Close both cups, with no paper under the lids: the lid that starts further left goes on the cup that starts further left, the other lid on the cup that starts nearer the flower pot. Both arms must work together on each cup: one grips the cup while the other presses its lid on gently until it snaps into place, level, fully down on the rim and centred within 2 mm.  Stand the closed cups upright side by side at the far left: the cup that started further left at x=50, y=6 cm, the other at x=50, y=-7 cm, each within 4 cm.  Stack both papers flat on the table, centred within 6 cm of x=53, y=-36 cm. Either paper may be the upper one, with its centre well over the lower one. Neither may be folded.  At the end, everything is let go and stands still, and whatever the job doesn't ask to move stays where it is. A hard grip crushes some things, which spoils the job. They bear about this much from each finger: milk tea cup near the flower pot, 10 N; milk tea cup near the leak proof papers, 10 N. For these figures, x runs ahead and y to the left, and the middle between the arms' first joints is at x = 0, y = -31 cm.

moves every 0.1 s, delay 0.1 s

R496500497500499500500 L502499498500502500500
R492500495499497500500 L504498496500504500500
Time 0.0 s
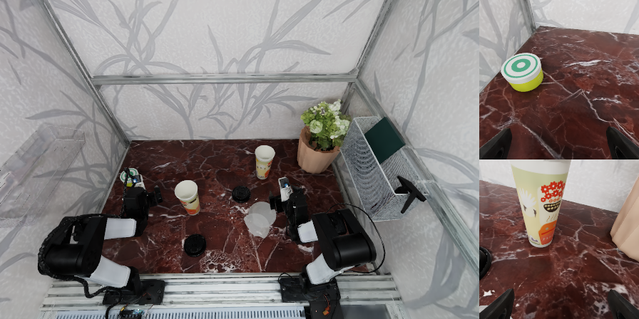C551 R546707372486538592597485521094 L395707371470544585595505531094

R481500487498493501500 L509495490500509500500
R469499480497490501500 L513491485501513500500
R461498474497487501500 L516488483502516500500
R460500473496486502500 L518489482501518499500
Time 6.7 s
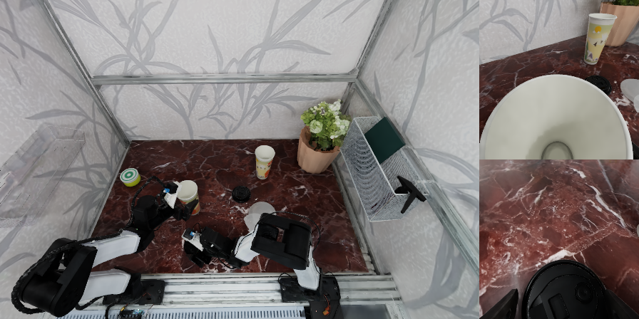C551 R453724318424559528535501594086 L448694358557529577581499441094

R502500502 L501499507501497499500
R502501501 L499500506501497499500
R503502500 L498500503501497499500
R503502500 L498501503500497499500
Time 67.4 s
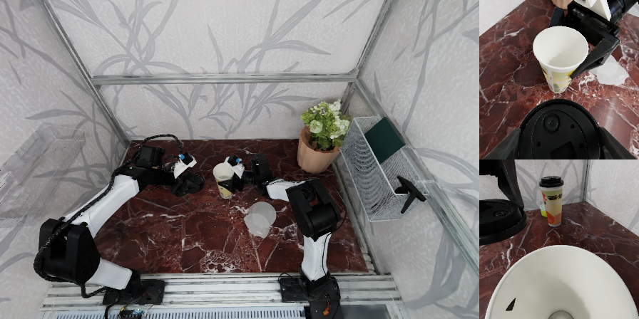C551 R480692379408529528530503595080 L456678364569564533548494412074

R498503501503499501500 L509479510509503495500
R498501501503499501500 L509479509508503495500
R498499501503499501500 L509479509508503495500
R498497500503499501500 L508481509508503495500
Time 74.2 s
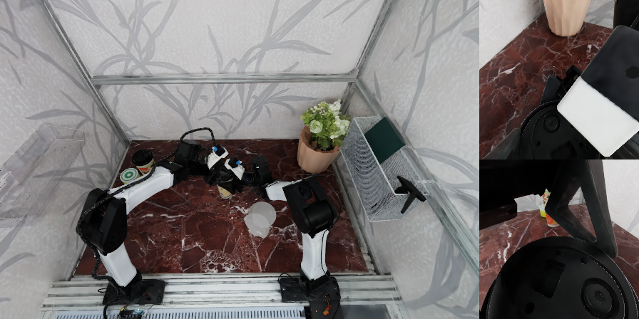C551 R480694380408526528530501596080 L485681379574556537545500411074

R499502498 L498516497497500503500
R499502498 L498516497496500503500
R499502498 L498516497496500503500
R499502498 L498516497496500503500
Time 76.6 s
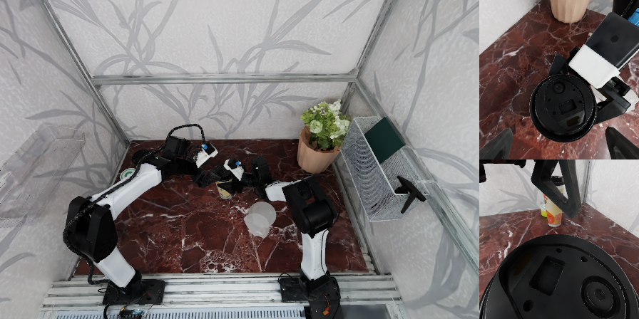C551 R479694379408527528529501596080 L472677374569563535548496412092

R501496502 L483481486505505495500
R501494502 L487481487505505495500
R500486505506500502500 L489480489506504495500
R499480507508500503500 L488479488506504495500
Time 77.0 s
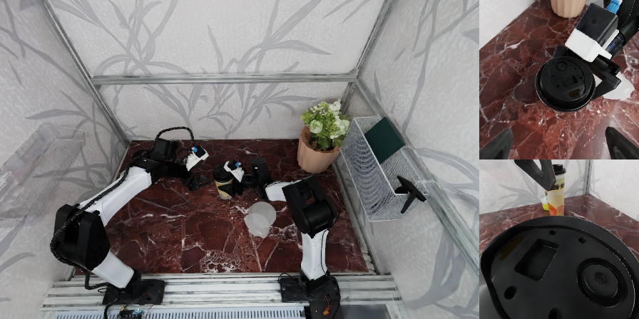C551 R480698377409532526529507595079 L465677371569564534547495412092

R498477508510500504500 L489477489507503495500
R498476508511500504500 L491477491507503495500
R498474509511500504500 L493479492507503495500
R498473509512500504500 L493480492506503495500
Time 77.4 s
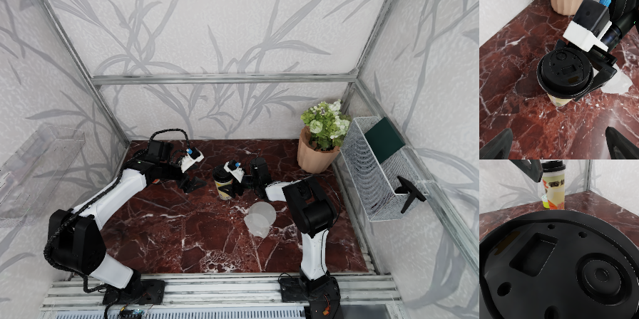C551 R480699377409533525529509595079 L461676369569564534547495412092

R498472509512500504500 L493480492506503494500
R498470509512500504500 L493479492506503494500
R498470510513500505500 L496479493507503495500
R497469510513500505500 L499479495507503495500
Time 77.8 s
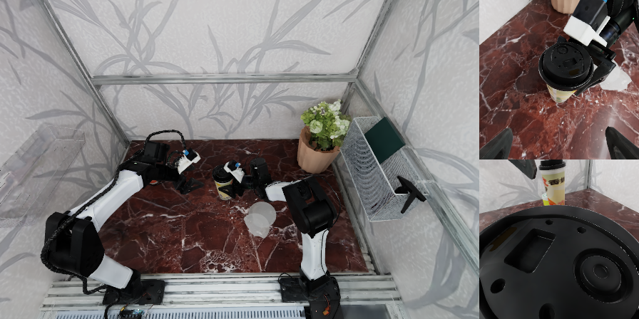C551 R480700377409534525529510595079 L459677368569564533547495412092

R497468510514500505500 L501479495507503495500
R497468510514500505500 L501480496506503495500
R497469510514500505500 L501480496506503495500
R497470510513500505500 L501480496506502495500
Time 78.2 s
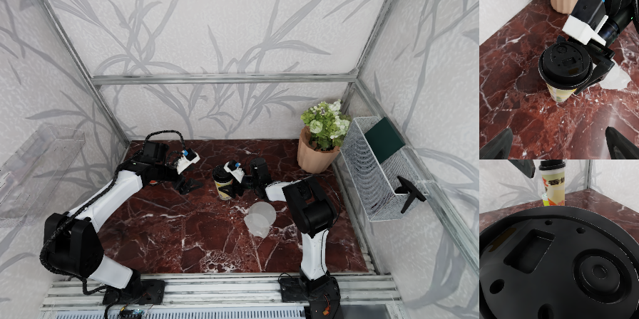C551 R480699377409533525529510595079 L459676367570564533546495411092

R498474509511500504500 L501482497506502495500
R498481507508500503500 L502487499504501497500
R500490504505500501500 L502494502503501498500
R501497502 L501499503
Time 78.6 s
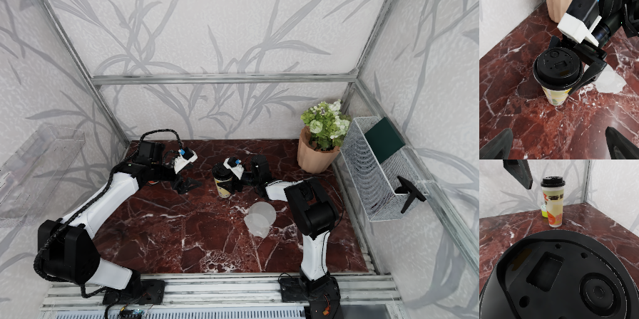C551 R479692379408527528529502596079 L459671366573559535545498411092

L500500503
L500501502
L500502501
L500502501
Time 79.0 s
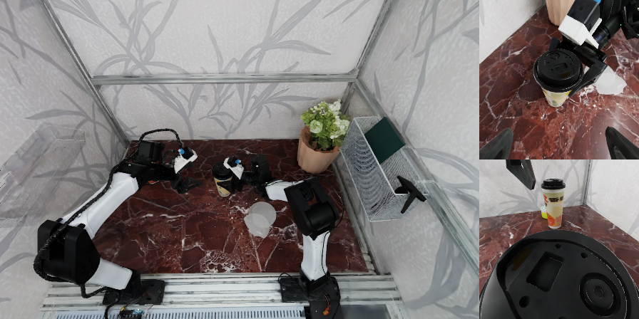C551 R479692379408527528529500596079 L459671366573558535544499410092

L500502501
L500502501
L500502501
L500502501
L500502501
R500502499 L500502501
L504501503499500500495
L509499506499500500495
L521496512500500500492
L529490518501499500492
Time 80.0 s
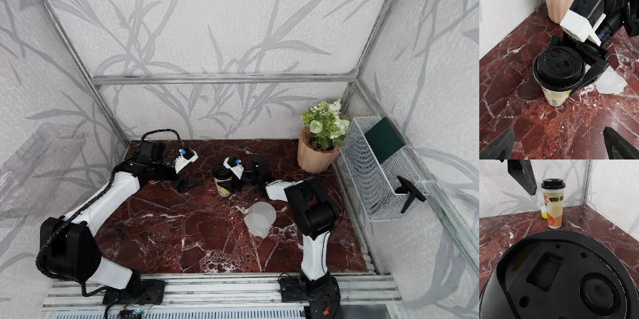C551 R479692379408527528529500596079 L460673367573559534544497410087

L525488515502498500492
L522490516502497500492
L519493516502497500492
L518494516502497500492
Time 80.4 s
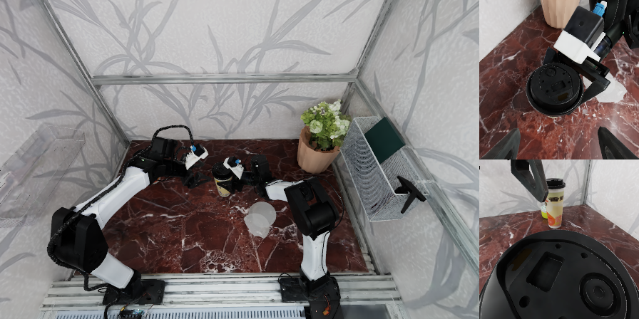C551 R479692379408527528529500596079 L468672369574559532542497409077

L517495514502497500492
L515495512502497500492
L513494512502497499492
L512494511502497499492
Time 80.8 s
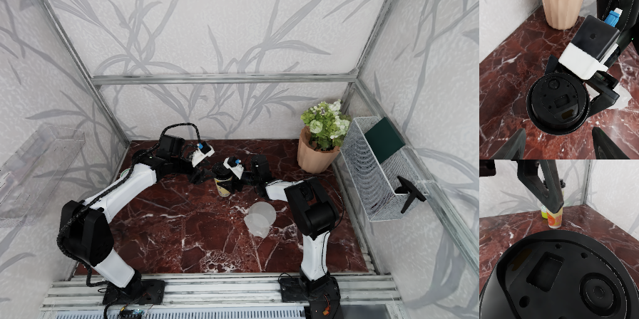C551 R479692379408527528529500596079 L473673373573560533543497410064

L509494509502498499492
L509493509502498499492
L509493509503498499492
L510494509503498499492
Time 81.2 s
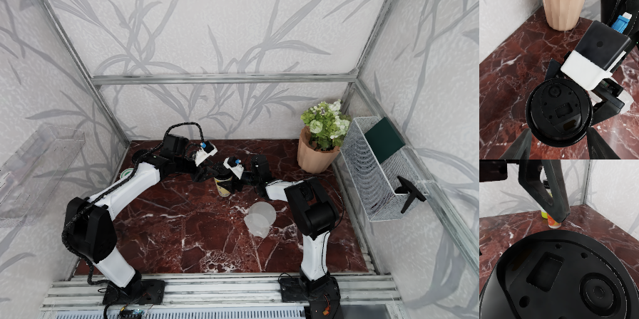C551 R479692379408527528529500596079 L475674375573560533543497410053

L510494508502498500492
L507494508502498500492
L505492507502498500492
L503493505502498499492
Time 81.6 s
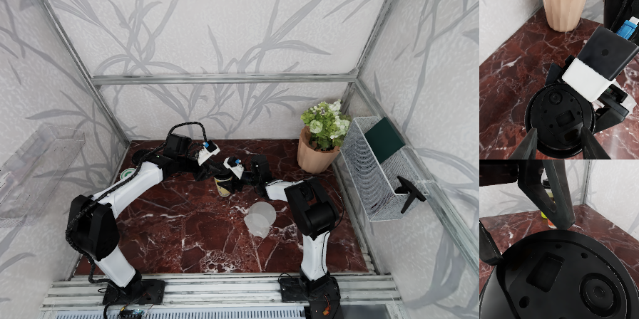C551 R479692379408527528529500596079 L477674376573560534544497410041

L503493504502499499492
L503493504502499499492
L503494504501499499494
L503494503
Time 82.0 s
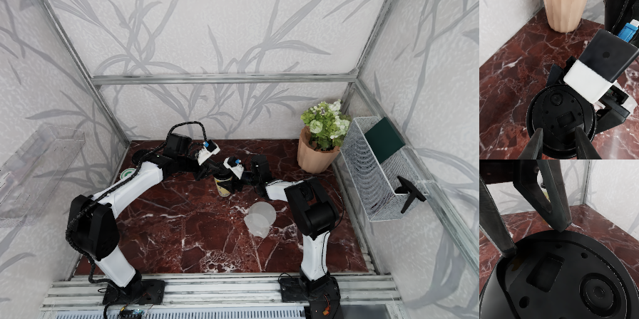C551 R479692379408527528529500596079 L477674376573559534544498410030

L502495503
L501498502
hold
hold
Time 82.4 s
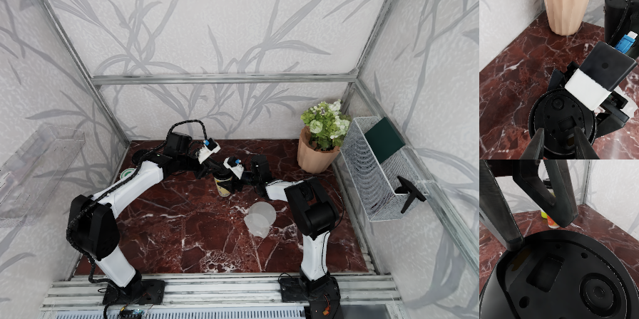C551 R479692379408527528529500596079 L478672377573559535545498411029

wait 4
R500506500 L500503500
R500512500 L500506500
R500511500 L501510500
R499509501 L501515499
R499508502 L500519498
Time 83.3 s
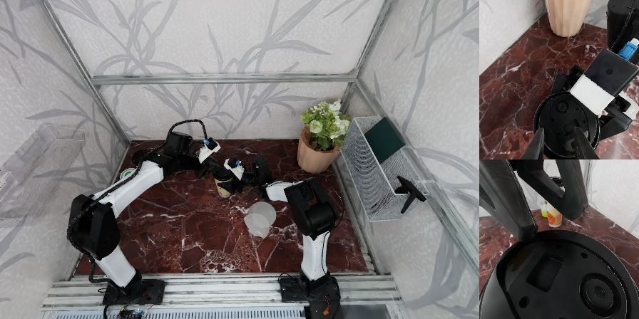C551 R480693379408527528529500596079 L478672378573558536545499411029

R499508502 L499523497
R499509502 L499524497
R499509502 L499523497
R499509502 L498523496
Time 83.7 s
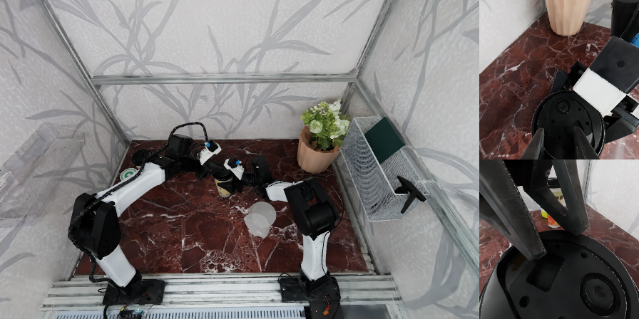C551 R480693379408527528529500596079 L479675378574557536545500410029

R499506502 L498524496497500502500
R499502501 L498523495497500502500
L498522495
L497522494497500502500
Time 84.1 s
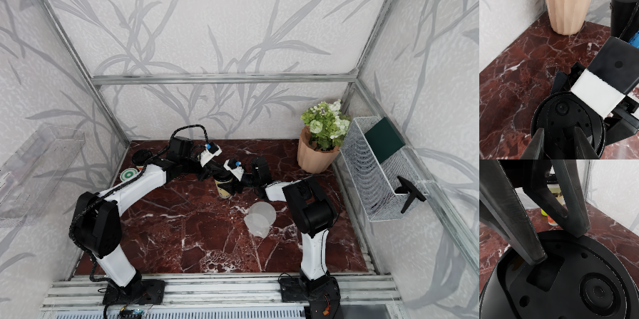C551 R479695379408527528529501596079 L479677379574556537545501410029

L497521494496499502500
L496521493495499503500
L496521492495499503500
L496521492494500503500
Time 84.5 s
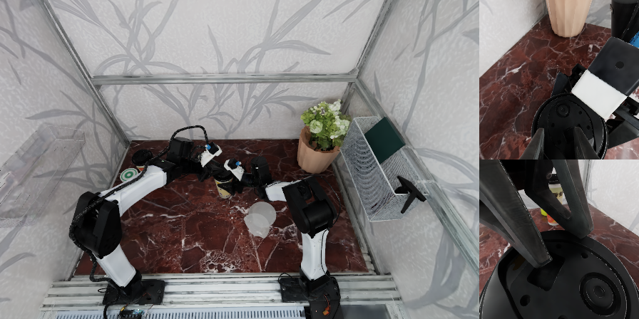C551 R480695379408527528529501596079 L479678379574555538545502410029

L495521492494500503500
L495520491494500503500
L495519491493500504500
L495517492493500504500
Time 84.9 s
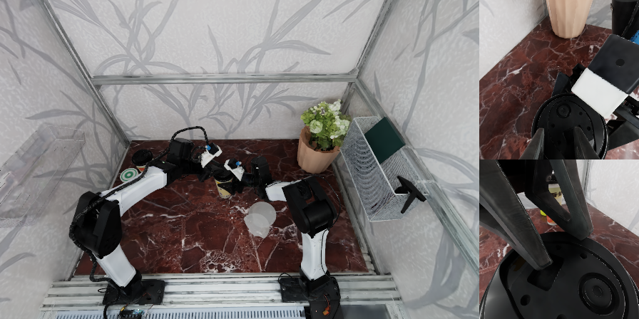C551 R480695379408527528530501595079 L480678380575554539545503411029

L495517492493500504500
L495517492493500504500
L495516492493500504500
L495516492493499504500
L495516492493499503500
L495511492493500503500
L496506492493500503500
L496497492493500504500
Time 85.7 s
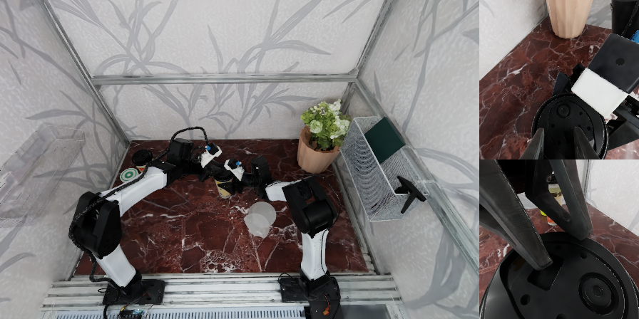C551 R480695379408527528530501596079 L480678380575554539545503411029

L496488492493500503500
L490480490495500503508
R501499502 L486471490498500501508
R502498502 L475470486501500500528
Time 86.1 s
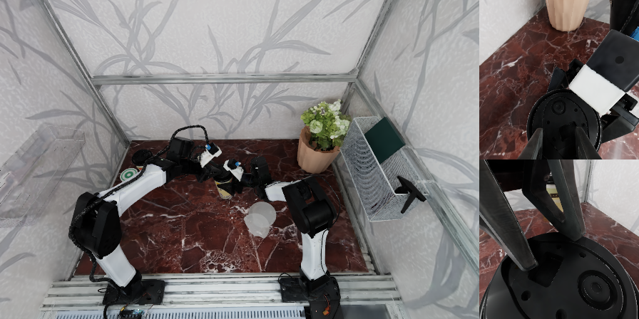C551 R479695379408527527528500596079 L478678377573559535545498410033

R502497502 L468470485503500498523
R502497502 L467471489506500497512
R501497500 L476466493510502495521
R502498499 L486459497514504493521
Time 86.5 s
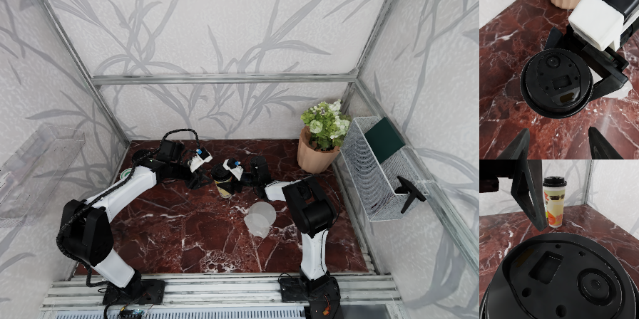C551 R479694379407526527528499596079 L467682370567568529548490413063

R502498499 L491457499516504492511
R503497499 L493457502516504491500
R503497499 L495458504516504491500
R502498498 L497458507517504491500
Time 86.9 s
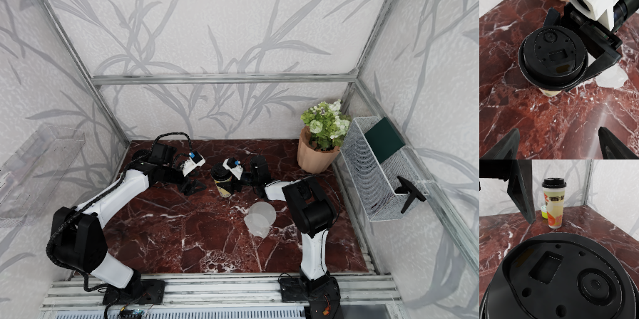C551 R478693379407526527528499596079 L461682365567568528548489413078

R502498498 L501458508517504492500
R502498497 L502458508517504492508
R503497497 L501457509517504492508
R503497497 L499458508517503492500
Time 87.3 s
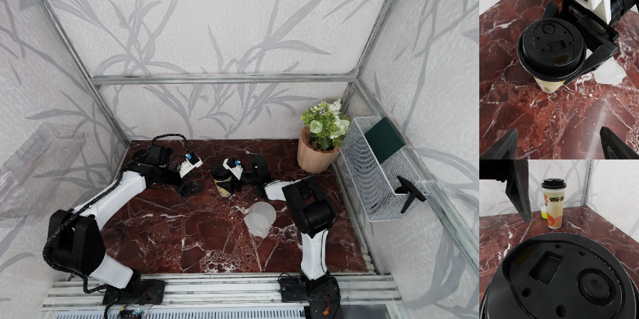C551 R478693380407526527528499596079 L459682364568568528547488413084

R503496497 L499458509517503492500
R503496498 L502458509517503492500
R503496498 L505458511517503492500
R502496498 L506458512517503492500
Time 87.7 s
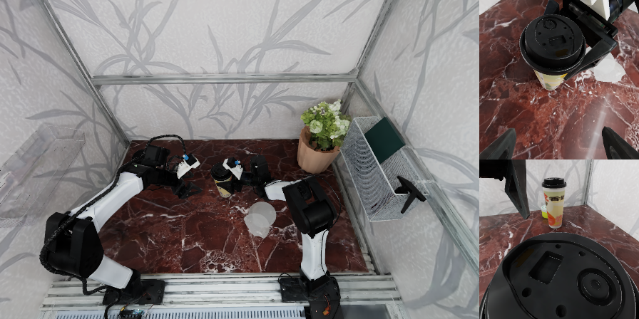C551 R478693379407526527528499596079 L457682363568568528548488413086

R502496498 L506458512517503493500
R502496498 L506458513517503492500
R502498499 L506461513516503493500
R501501499 L505468514514502495500
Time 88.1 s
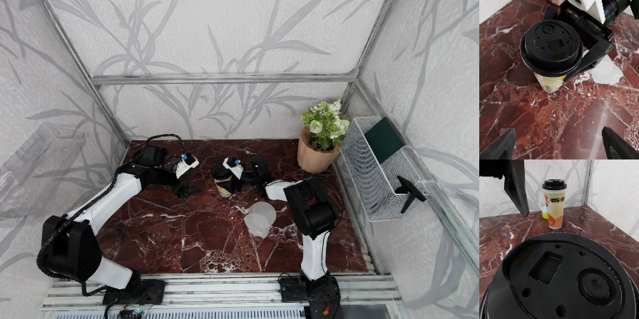C551 R479691379407526527528499596079 L458678363570565530546491412086

R501504500 L504478512510501497500
R501504500 L503488509506500498500
R501503500 L501495505503500499500
R501503500 L500498503
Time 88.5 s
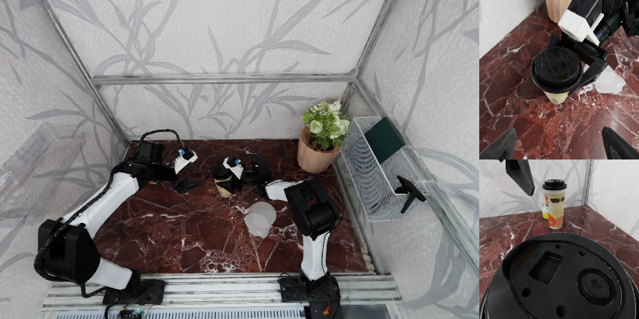C551 R479691379407527527528500596079 L459672366573559535544498410086

R501503500
R501503500
R501503500
R500503500 L499502500
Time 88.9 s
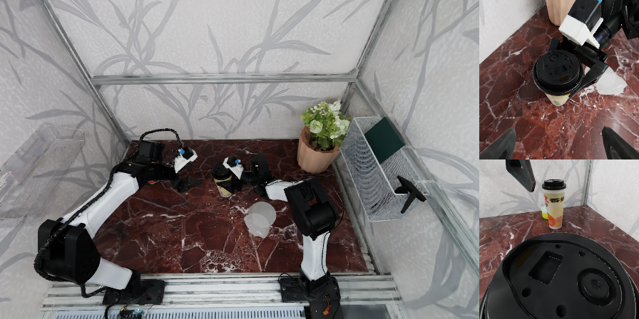C551 R479691379408527527529500596079 L459671366573558535544499410086

R500502499 L499502500
R500502499 L500502500
R500502499 L500502500
L500502500
L500502499
L500502499
L498503498499498500500
L495504496500497500500
L488509490500492499500
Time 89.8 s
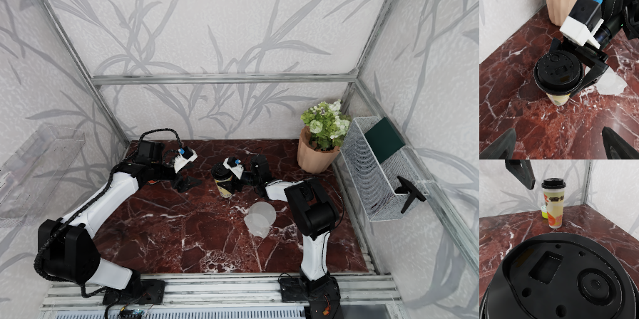C551 R479692379408527527529500596079 L459671366573558535544499410086

L482513484500488499500
L473517479501482498500
L469517479502478497500
L474513486502481497500
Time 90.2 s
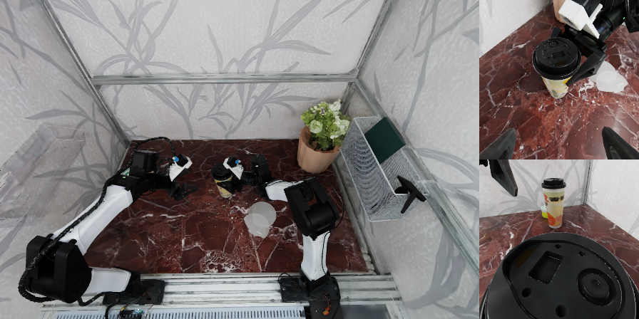C551 R479692379408527527529500596079 L454674359570557543553498415086

L474513488503480497500
L472514488504478497500
L475517488502480498500
L475514489502481498500
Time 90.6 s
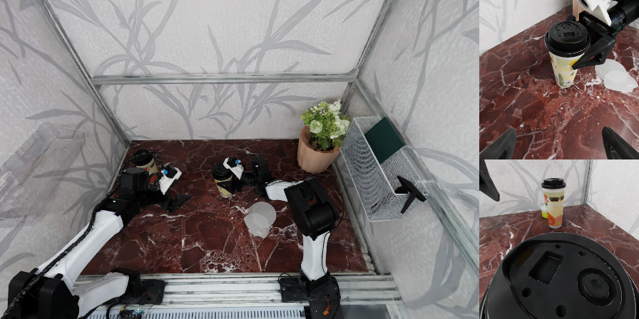C551 R479692379408527527529500596079 L446678352563553556567499426086

L476511493502482498500
L475516491501482499500
L480514492501485499500
L483513495501487499500
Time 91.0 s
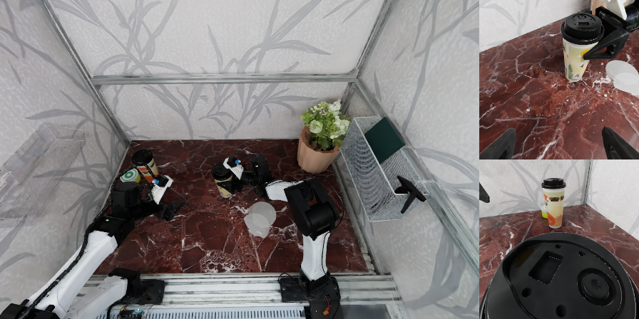C551 R479692379408527527529500596079 L440680348555550567577499437086

L484513496500488499500
L485513496500489500500
L487512497500490500500
L488512497500491500500
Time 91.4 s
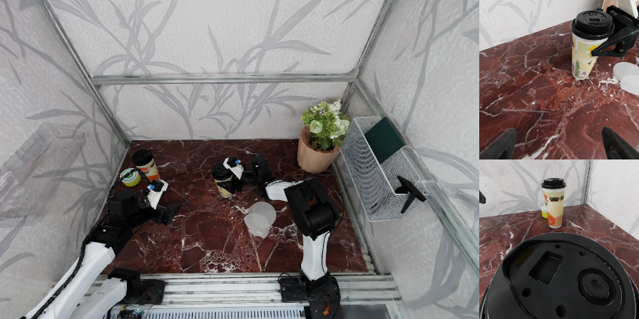C551 R479692379408527527529500596079 L437681345550548572582499443086

L490512498499493500500
L490512497499493500500
L489512497499493500500
L490513497499493500500
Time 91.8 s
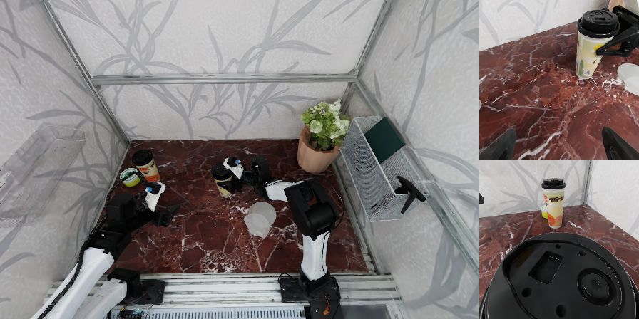C551 R479692379408527528529500596079 L435682344547547575585500447086

L492512498498494500500
L494512500498495500500
L495512500498496501500
L496512500498497501500
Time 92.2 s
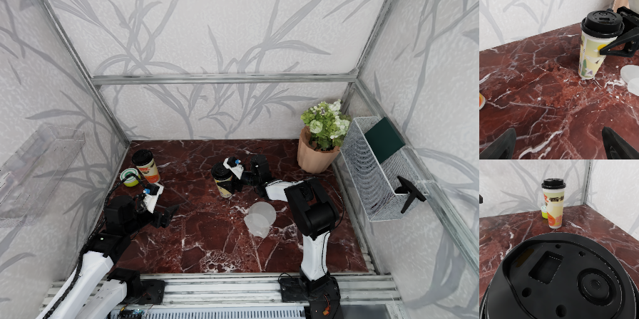C551 R479692379408527528529500596079 L434682344545547576586500449086

L496511500498497501500
L497508500
L498503501
L500501501
